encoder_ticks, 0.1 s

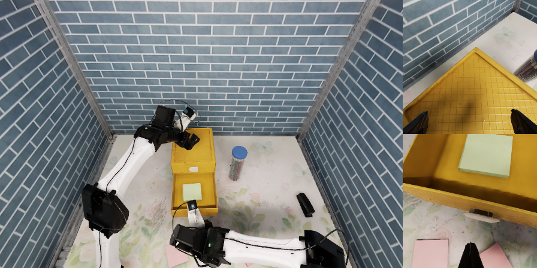R joints 75 93 64 -36 32 50, 181 30 123, 60 21 -77, 31 -95 -2, 0. L joints -21 117 119 -43 15 14, 506 64 274, 58 -51 -63, -66 -75 -1, 93. Camera -65 0 888, 68 1 -73, 2 -100 0
2905,3111,2778,1643,2409,2617,0,1806,3375,3400,1560,2222,2204,93

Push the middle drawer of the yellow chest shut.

2910,3110,2774,1642,2426,2614,0,1806,3375,3400,1560,2222,2204,93
